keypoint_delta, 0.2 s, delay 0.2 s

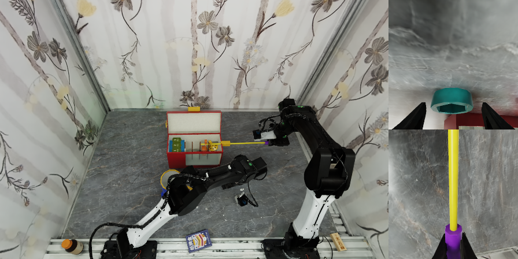R 367 756 543, -12 98 16, -4 -17 99, 15. L 171 864 408, -13 93 35, -94 -1 -34, 71. Camera 891, 1 77 63, 100 -1 0

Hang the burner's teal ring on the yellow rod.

R500500500500498515501502486 L501509500498501497505499504
